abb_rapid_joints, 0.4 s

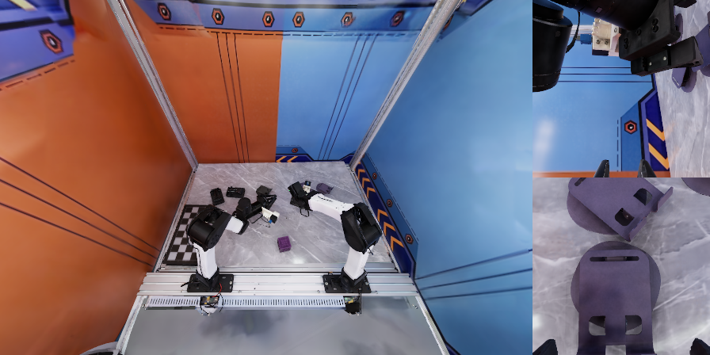R joints 31 108 70 -30 28 47, 400 -155 60, 54 -21 -81, -34 -94 1, 83. L joints -29 109 38 70 27 90, 368 16 147, 56 -83 -2, -2 1 -100, 19. Camera -114 55 885, 64 0 -76, 0 -100 0
T_ROB_R: MoveAbsJ [31.0,107.8,70.5,-30.4,28.3,46.6], vmax, fine, tool0;
T_ROB_R: g_MoveTo 82.7;
T_ROB_L: MoveAbsJ [-28.5,108.8,37.7,69.5,26.9,90.5], vmax, fine, tool0;
T_ROB_L: g_MoveTo 18.6;

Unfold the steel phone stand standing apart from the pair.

T_ROB_R: MoveAbsJ [27.6,116.5,74.1,-23.9,25.7,41.7], vmax, fine, tool0;
T_ROB_R: g_MoveTo 81.8;
T_ROB_L: g_MoveTo 18.1;
